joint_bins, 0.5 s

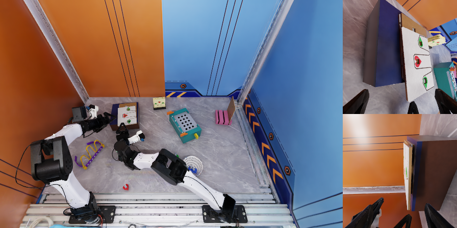R joints 63 155 112 44 51 91, 419 219 104, 98 19 1, 1 2 -100, 71. L joints 13 103 67 -11 37 -22, 462 310 121, 66 -46 -59, 7 -74 66, 92. Camera -134 -58 879, 65 0 -76, 0 -100 0

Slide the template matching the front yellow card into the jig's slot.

128 128 128 128 129 129 200 128 128 128 128 128 128 255
